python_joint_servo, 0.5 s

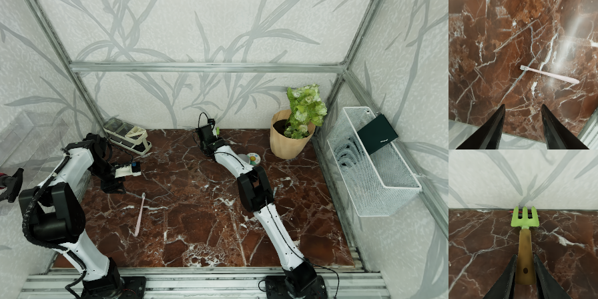R joints 31 156 140 -25 24 19, 615 -7 69, 79 1 -62, 2 -100 0, 26. L joints 12 103 83 -68 10 84, 336 337 117, 6 -20 -98, -95 -31 0, 56. Camera -115 -59 887, 64 -1 -77, -1 -100 0
right.servo_j([0.549, 2.722, 2.435, -0.440, 0.412, 0.333])
right.gripper.move(0.026)
left.servo_j([0.217, 1.801, 1.452, -1.190, 0.180, 1.460])
left.gripper.move(0.056)

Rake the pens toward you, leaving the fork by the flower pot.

right.servo_j([0.568, 2.559, 2.336, -0.761, 0.293, 0.442])
right.gripper.move(0.000)
left.gripper.move(0.057)
